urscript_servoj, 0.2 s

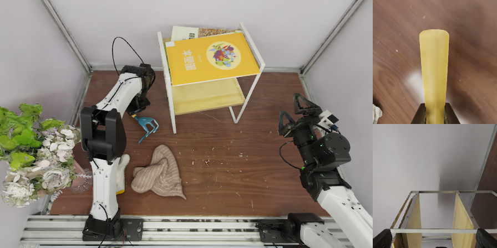R joints 2 56 26 31 -6 89, 355 -278 259, 99 13 -1, 0 -3 -100, 92. L joints -11 135 118 -78 -21 -51, 447 289 57, -1 37 -93, 63 -72 -29, 19. Camera 9 58 769, 47 0 -88, 1 -100 1
servoj([0.0320, 0.9731, 0.4474, 0.5434, -0.0990, 1.5553]) # right
rq_move(3) # right
servoj([-0.1877, 2.3554, 2.0679, -1.3628, -0.3752, -0.8824]) # left
rq_move(203) # left

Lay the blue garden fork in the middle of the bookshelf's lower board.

servoj([0.0395, 0.9526, 0.4373, 0.5784, -0.0843, 1.5710]) # right
rq_move(4) # right
servoj([-0.2294, 2.0692, 1.8546, -1.3412, -0.3762, -0.7052]) # left
rq_move(255) # left
